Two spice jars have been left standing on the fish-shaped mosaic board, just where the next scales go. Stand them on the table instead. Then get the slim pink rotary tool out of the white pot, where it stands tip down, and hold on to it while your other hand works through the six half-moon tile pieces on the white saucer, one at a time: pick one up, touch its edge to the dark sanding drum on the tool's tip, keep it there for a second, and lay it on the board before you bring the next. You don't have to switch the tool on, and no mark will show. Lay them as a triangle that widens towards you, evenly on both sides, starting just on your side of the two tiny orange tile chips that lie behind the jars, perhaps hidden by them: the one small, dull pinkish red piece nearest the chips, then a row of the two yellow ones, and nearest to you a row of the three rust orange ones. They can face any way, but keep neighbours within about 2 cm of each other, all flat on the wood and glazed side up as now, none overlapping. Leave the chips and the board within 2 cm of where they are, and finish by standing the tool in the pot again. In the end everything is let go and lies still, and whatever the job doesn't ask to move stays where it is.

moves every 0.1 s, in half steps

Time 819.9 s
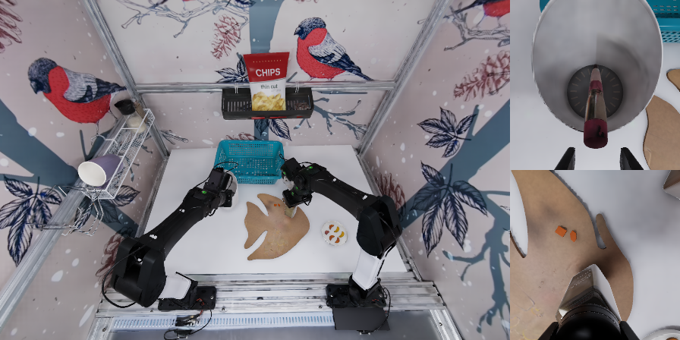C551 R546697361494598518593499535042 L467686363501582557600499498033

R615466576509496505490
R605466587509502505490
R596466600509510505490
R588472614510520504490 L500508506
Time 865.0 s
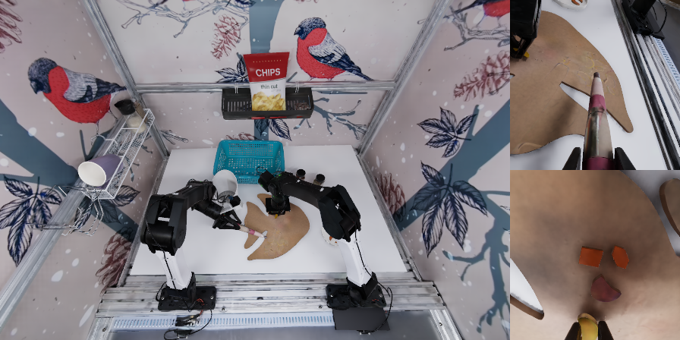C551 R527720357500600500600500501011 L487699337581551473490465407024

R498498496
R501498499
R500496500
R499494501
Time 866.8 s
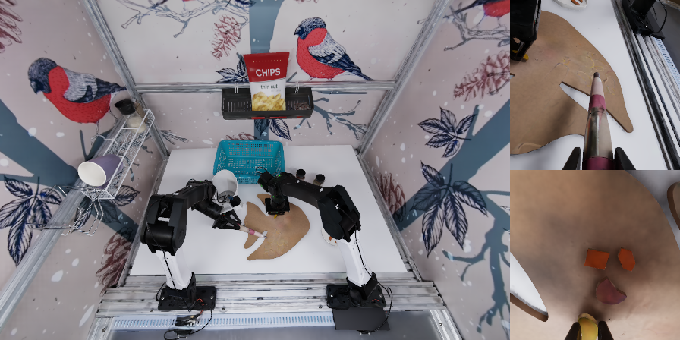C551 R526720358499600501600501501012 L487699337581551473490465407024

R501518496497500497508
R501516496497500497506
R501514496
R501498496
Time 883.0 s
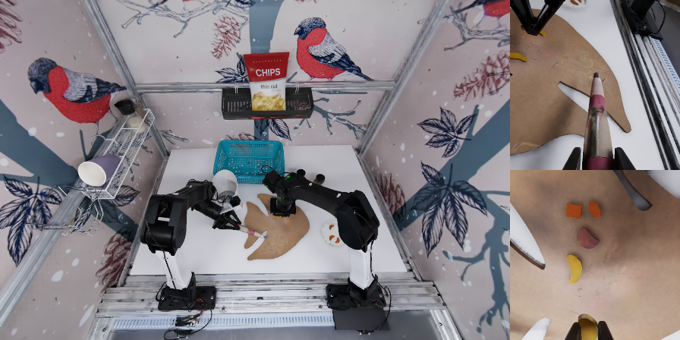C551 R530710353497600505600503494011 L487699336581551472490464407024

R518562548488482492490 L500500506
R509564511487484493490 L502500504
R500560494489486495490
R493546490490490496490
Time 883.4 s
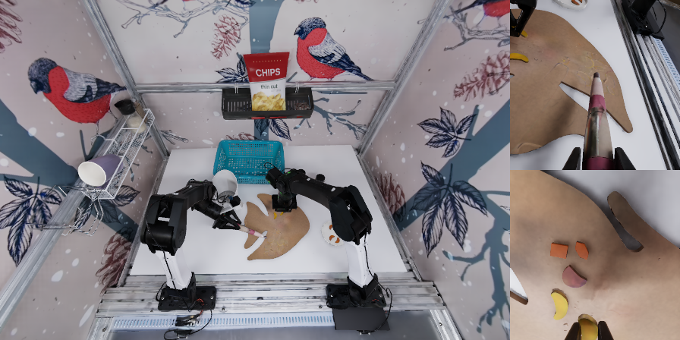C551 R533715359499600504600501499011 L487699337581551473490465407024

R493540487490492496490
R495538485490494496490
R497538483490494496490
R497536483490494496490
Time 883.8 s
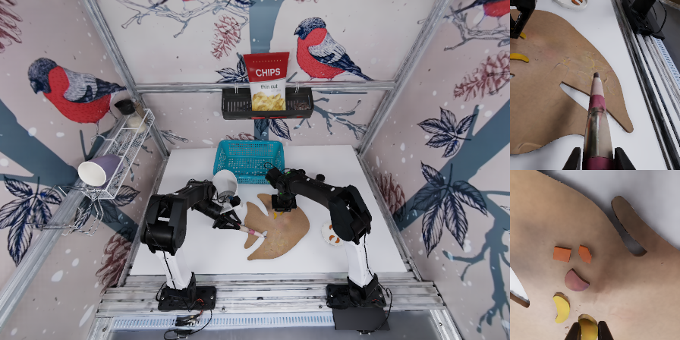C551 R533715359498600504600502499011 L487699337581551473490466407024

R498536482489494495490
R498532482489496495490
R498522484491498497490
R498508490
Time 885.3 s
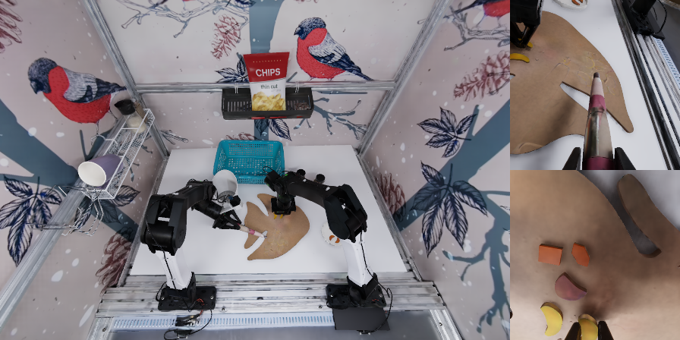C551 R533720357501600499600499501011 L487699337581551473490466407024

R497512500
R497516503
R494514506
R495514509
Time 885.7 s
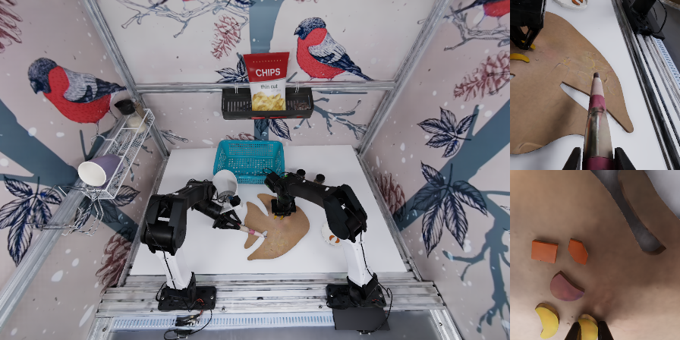C551 R533721356501600499600499501011 L487699337581551473490466407024

R495512509503500503514
R496510507501500501509
R496508507501500501506
R496506507
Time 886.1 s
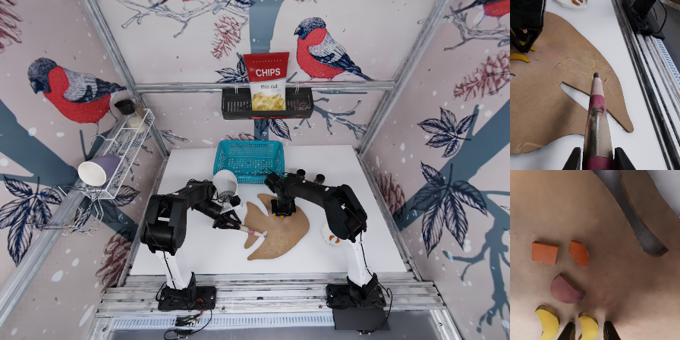C551 R533722356501600499600499501020 L487699337581551473490466407024

R496490507
R496474507
R497452506
R497432506
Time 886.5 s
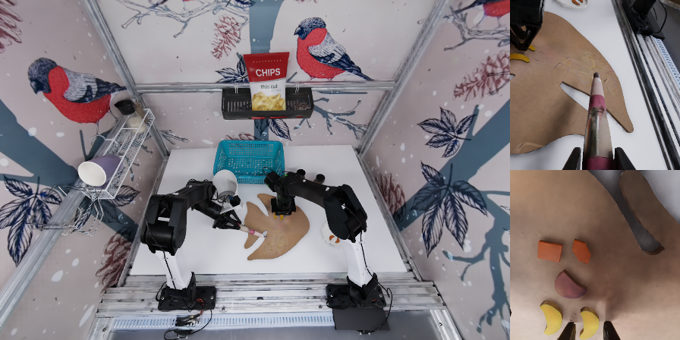C551 R533719357501600499600499501020 L487699337581551473490466407024

R510442498501506501511
R522456491501512501511
R555466475501526501506
R578470464504540501500
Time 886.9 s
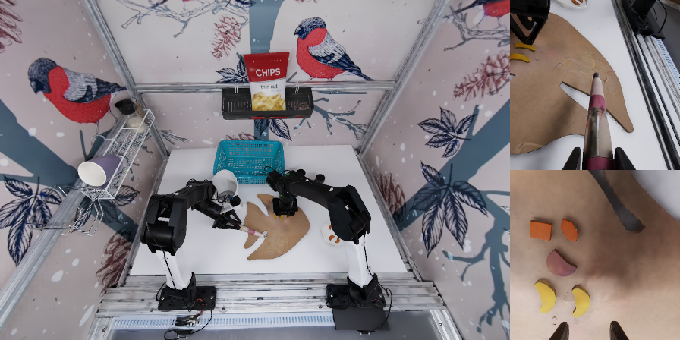C551 R537717353503600496600497497029 L487699337581551473490466407024

R605472459506556503500
R618470466510566504500
R621474466511572505500
R621478463513574504500
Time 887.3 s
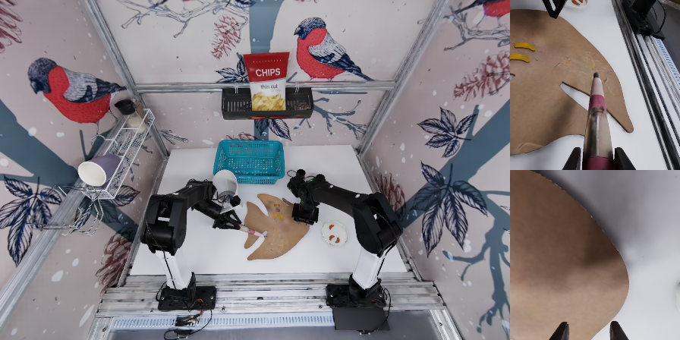C551 R557715343503600495594496467029 L487699337581551473490466407024

R619482462513574504495
R621484460511574503495
R611492465511568503500
R601500469510562501500
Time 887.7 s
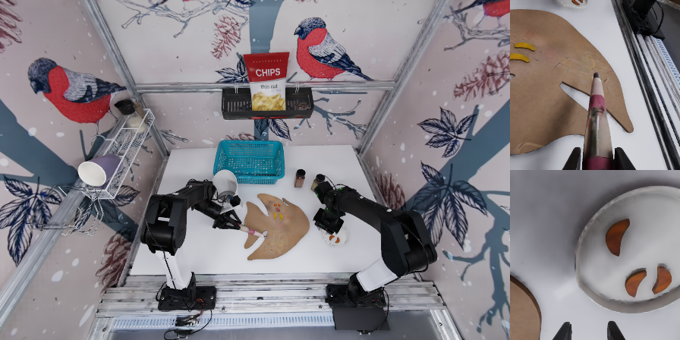C551 R576714334501600496577497436025 L487699337581551473490466407024

R573512478508546500500
R552518489507534501500
R527518501508520500500
R514514511510512501500
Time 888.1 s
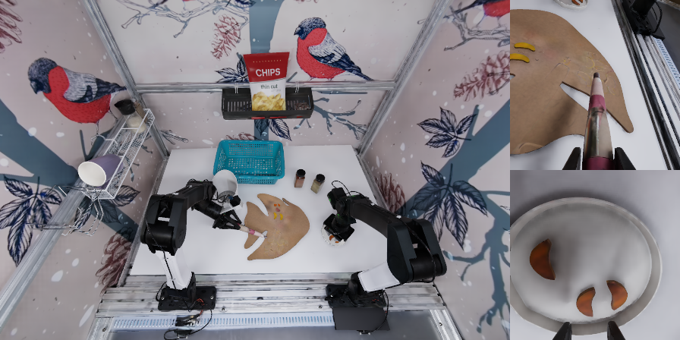C551 R584718330501600495566496425025 L487699337581551473490466407024

R506504514510508501500
R506498514510508501500
R506494511507506501500
R506494508506506500500
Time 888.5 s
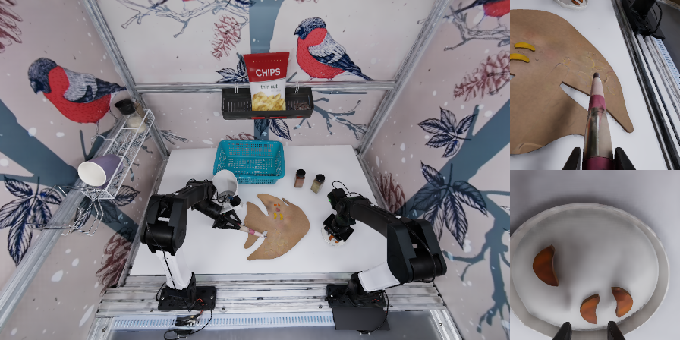C551 R584719331500600498566498425025 L487699337581551473490466407024

R507494507506506500500
R507494507506506500500
R506494506504506498500
R503494503
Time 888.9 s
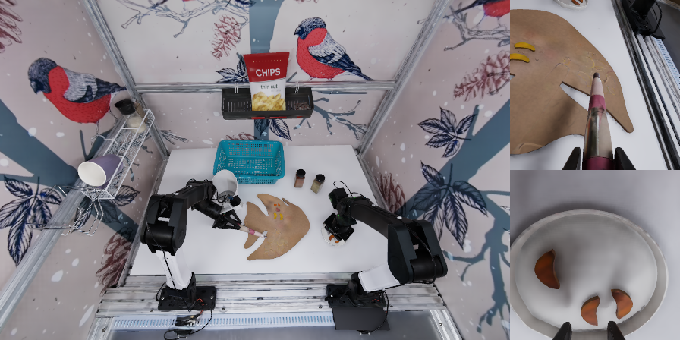C551 R584719332500600499564499423025 L487699337581551473490466407024

R501496501
hold
hold
hold
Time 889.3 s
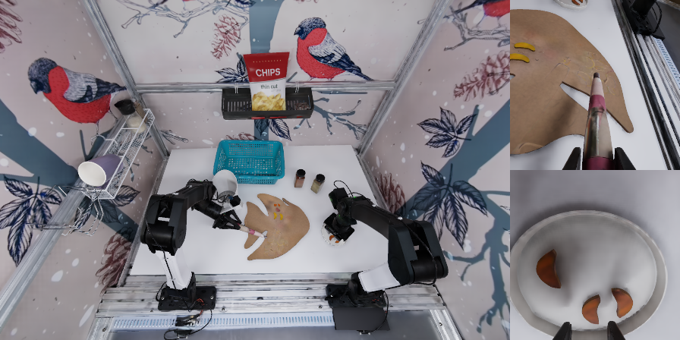C551 R584719332500600500563500422025 L487699337581551473490466407024

hold
R501506501
R501514501
R501522501
R500530500
R500530500
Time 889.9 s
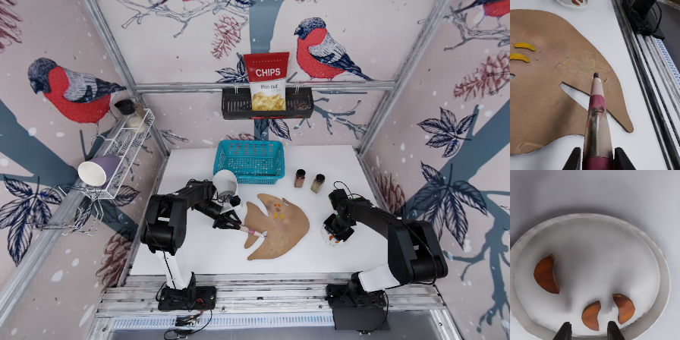C551 R585720332500600501563500422025 L487699337581551473490466407024

R500526500
R500520500
R500514500
R500514497
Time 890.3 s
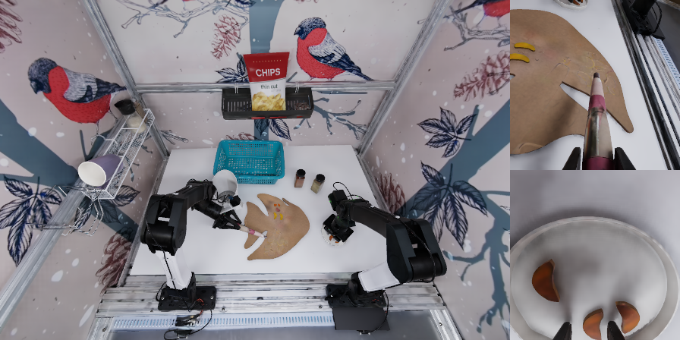C551 R584722333500600502563501422025 L487699337581551473490466407024

R501512496
R501512496
R501510496
R500506497
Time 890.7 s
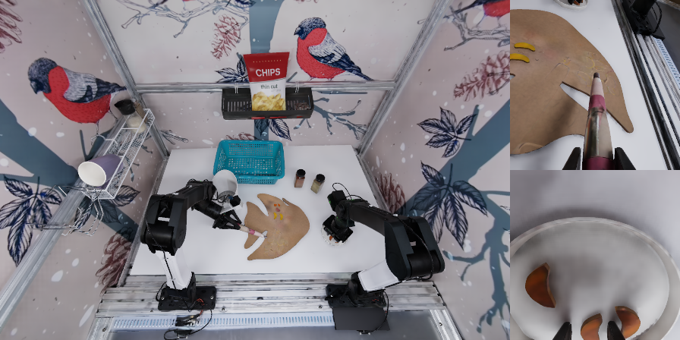C551 R585723332501600500563500422025 L487699337581551473490466407024

hold
hold
R501502499500500500474
R501502499500500500474
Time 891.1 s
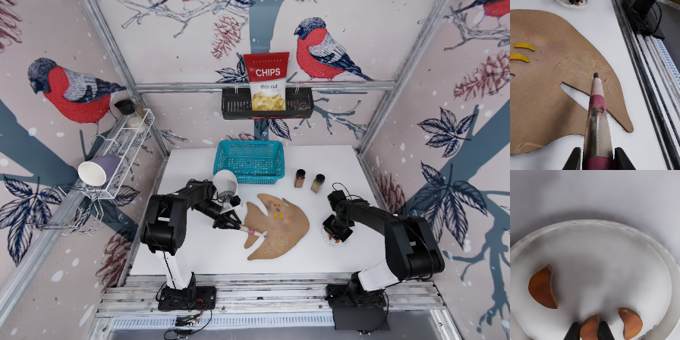C551 R585723333500600501563500422013 L487699337581551473490466407024

R501502496497500500488
R500502494497500500488
R501502496497500500488
R501502496
R501502496
R501484496
R501468496
R498460496
R496454504
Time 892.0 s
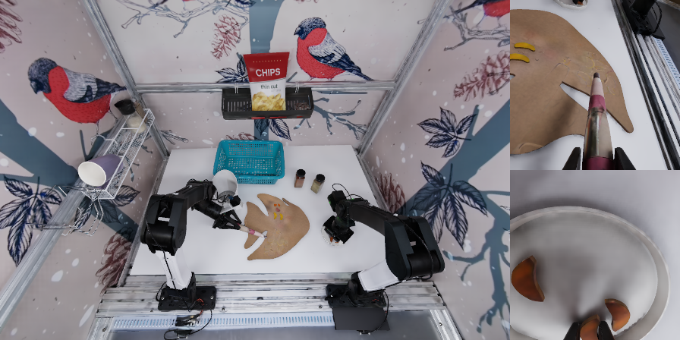C551 R585722330501600496563496422013 L487699337581551473490466407024

R476446510507494501490
R458442510510488501490
R419440503510476504490
R392444497510468504490
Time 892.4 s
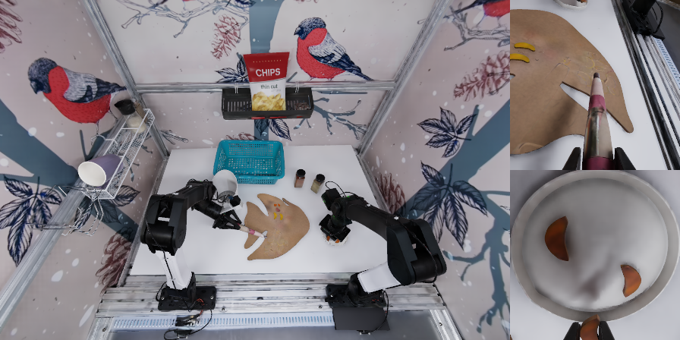C551 R577717329502600496571496430013 L487699337581551473490466407024

R368450490507462504490
R355454487507462504490
R350460487506462503490
R348468485503462503490
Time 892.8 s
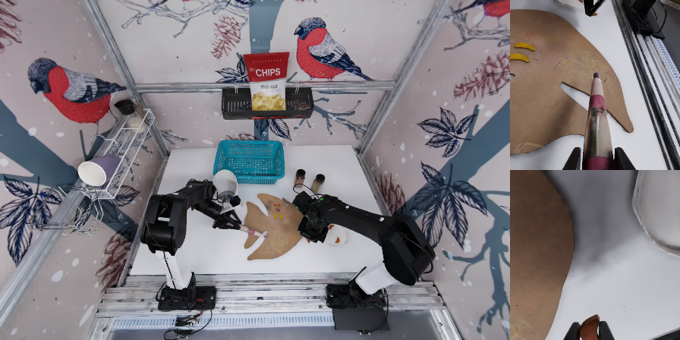C551 R554712325502600498587497452013 L487699337581551473490466407024

R350470484503462503490
R350468484504460504490
R350466481504458504490
R350466481502458504490
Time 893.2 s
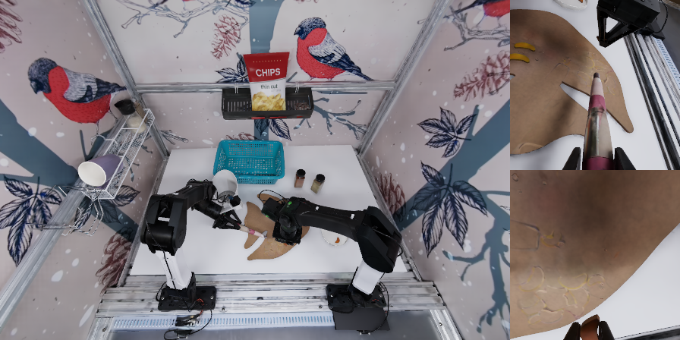C551 R529710322502600499597498475013 L487699337581551473490466407024

R367474483502460504490
R384482486501462501490
R422494489501470501490
R446502496501476501490
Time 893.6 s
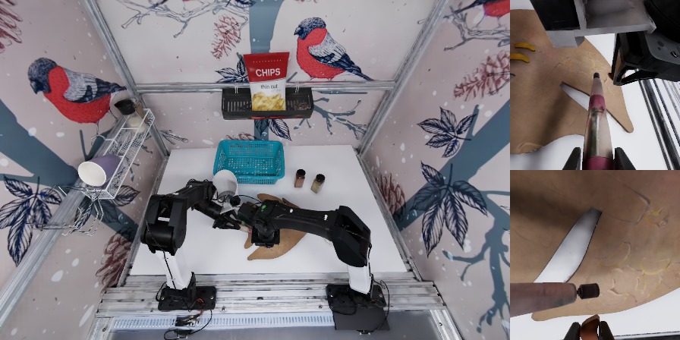C551 R512711320502600500600498492013 L487699337581551473490466407024

R475504501501486501490
R483502506502492504490
R485492507503494506490
R482488508503496506490
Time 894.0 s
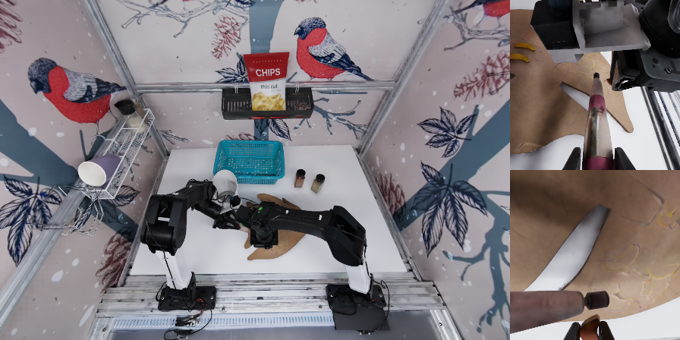C551 R512713319504600499600496496013 L487699337581551473490466407024

R483488506503496506490
R483488506503496506490
R482486508503496508490
R482486508503496508490
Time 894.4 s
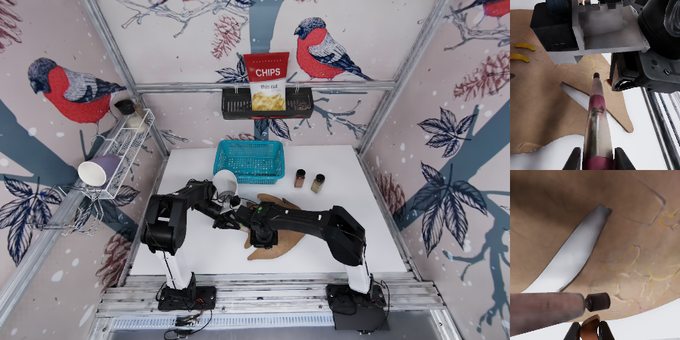C551 R511713320504600499600496496013 L487699337581551473490466407024

R483486506504498507490
R486488506503498506490
R492492503
R496496502
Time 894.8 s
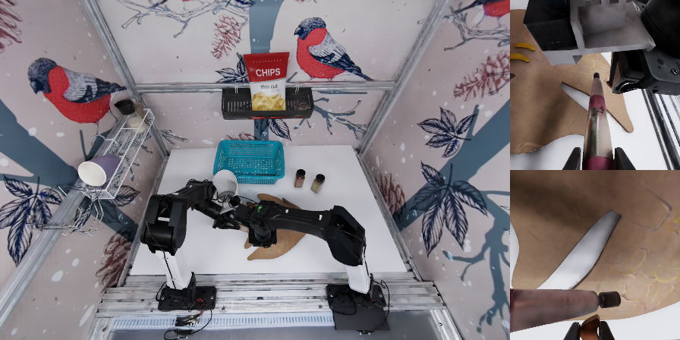C551 R510712320502600500600498497013 L487699337581551473490466407024

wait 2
R502498504
R504498507
R507498513
R509498517
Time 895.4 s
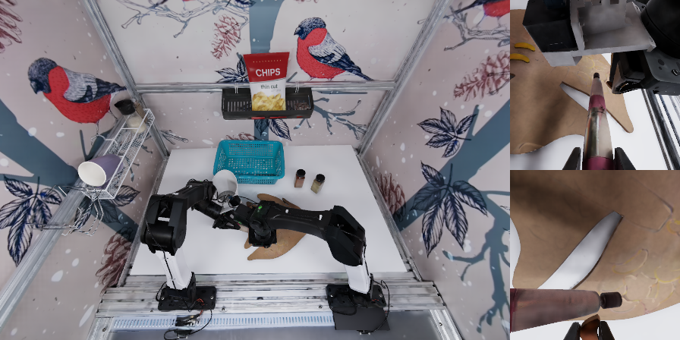C551 R510712321501600500600499499013 L487699337581551473490466407024

R510498518
R512498522
R510498518
R507498513
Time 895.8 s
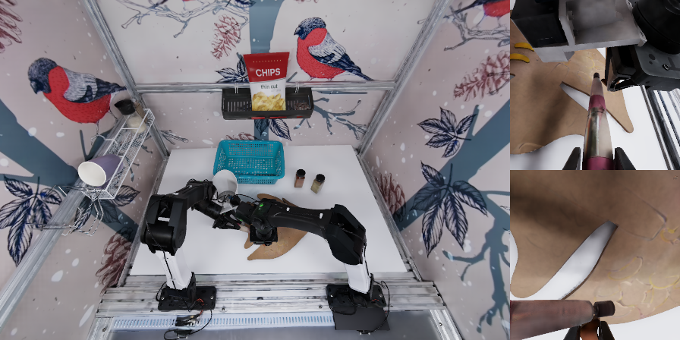C551 R511712322501600500600499499013 L487699337581551473490466407024

R504498507
R504498507
R504498507
R503498506
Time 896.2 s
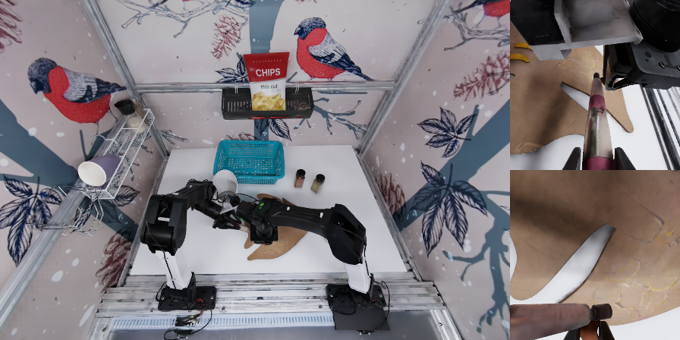C551 R511712323501600500600499498013 L487699337581551473490466407024

hold
hold
hold
R502498504
R503498506
R502498504
R502498504
R502498504
R502498504
R502498504
R502498504
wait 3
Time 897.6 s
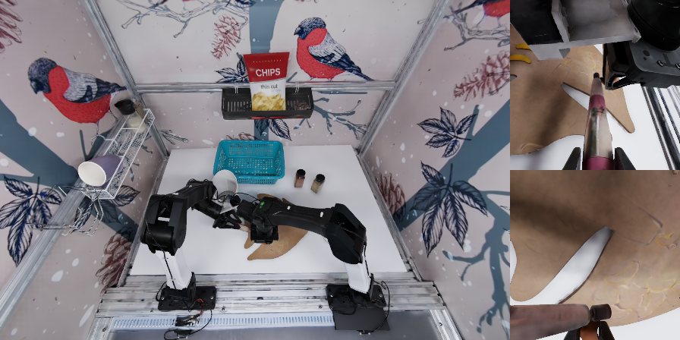C551 R511711324501600500600499498012 L487699337582551473490466406024

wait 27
R508500494
R514500488
R537500491
R558502494
R564506534
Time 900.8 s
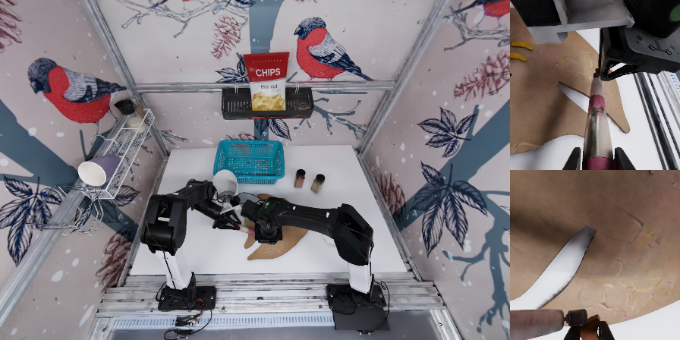C551 R517711324501600501600499497012 L486698336581551472491463408024

R553510569497496500490 L500504506
R531518598497492500490 L500504508507502498490
R510524603494486500490 L502504513510500498490
R495544575492482500490 L502502513510500498490
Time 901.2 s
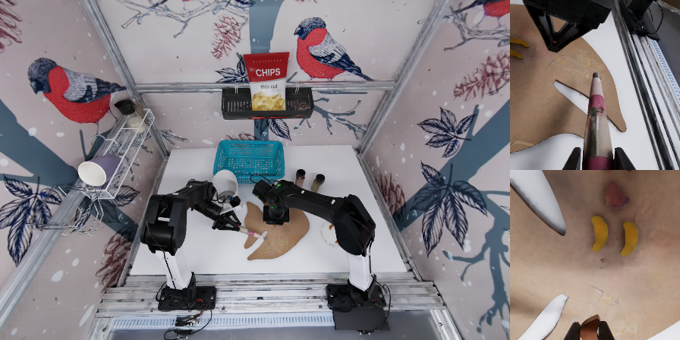C551 R523710345500600506600501494012 L486698335581551471491462408024

R495562543487482499490 L502502513510500498490
R496564502486484498490 L502502510507500498490
R487554488489488500490 L502500507
R480538481492490503490 L500500506
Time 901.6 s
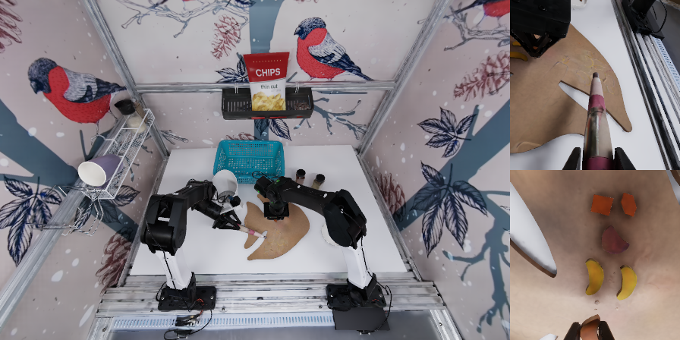C551 R525716350502600504600498499012 L486699337581552472491465407024

R482530478490492504490
R487530473487494502490
R488530472487494502490
R489530471486496500490
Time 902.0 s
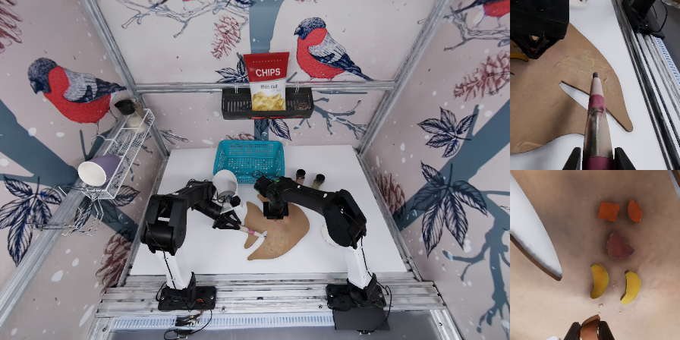C551 R524716351501600505600499500012 L486699337581552472490465407024

R489530471486496500490
R489528471489496500490
R492520476490498502490
R494510483493498502490
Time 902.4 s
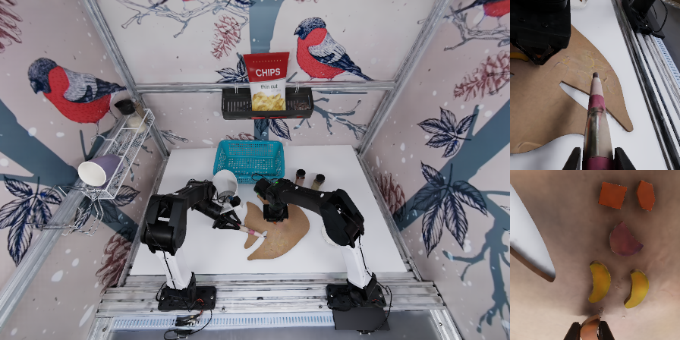C551 R524719349501600500600499500012 L486699337581552472490466407024

R491504492
R494502494
hold
hold
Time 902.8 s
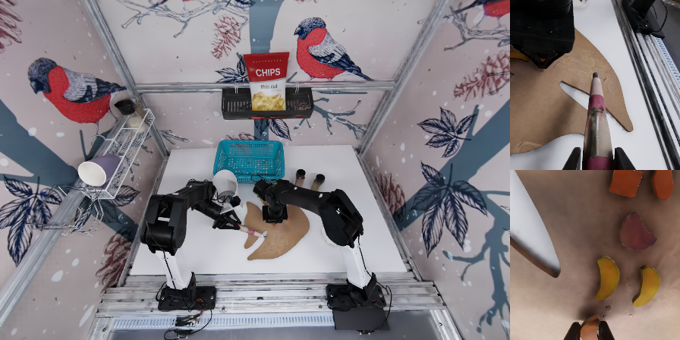C551 R523720347500600499600500501012 L486699337581552472490466407024

R500496503
R500496503
R500496503
R500496503
R500496503
R500498503
R500498503
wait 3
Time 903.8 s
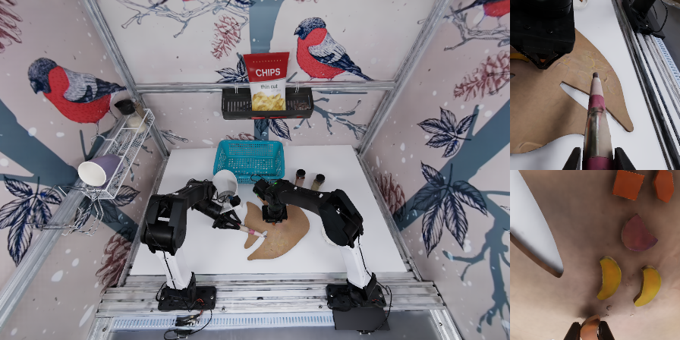C551 R523720348500600499600500501012 L486699337581552473490466407024

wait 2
R503506500
R501510501
R501516501
R501520501
R501518501
R503518500
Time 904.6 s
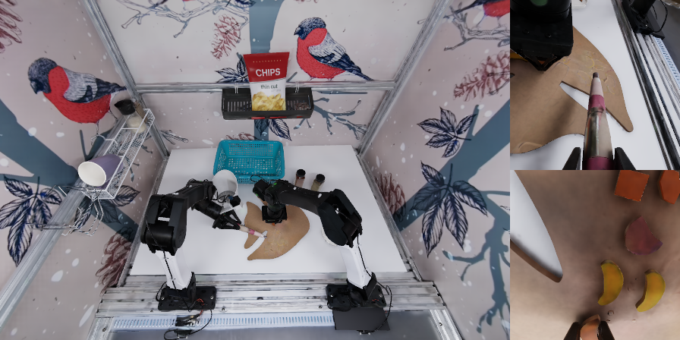C551 R523721348500600499600500501012 L486699337581552472490465407024

R503514500503500500514
R506514497501500499507
R506510497501500499505
R504508498
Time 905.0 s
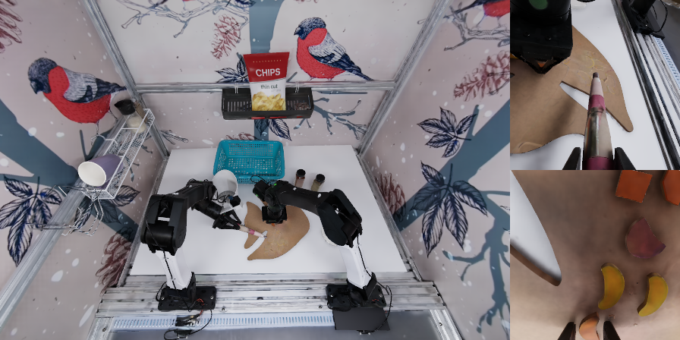C551 R523722348500600499600500501020 L486699337581552472490465407024

R504490498
R500470500
R500448500
R500428500
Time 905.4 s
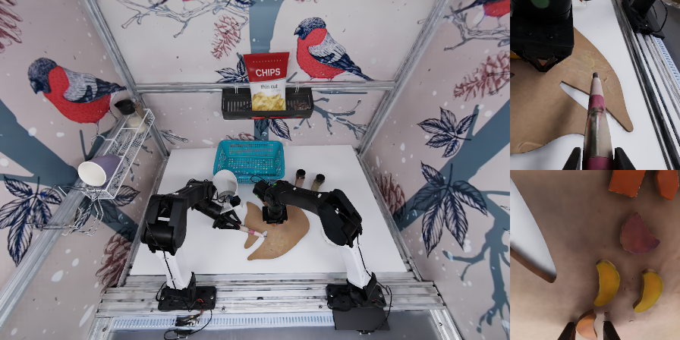C551 R523720348502600499600498501019 L486699337581552472490465407024

R513434501501506501511
R527446498503510503511
R566458494503524503506
R599466492503538503500
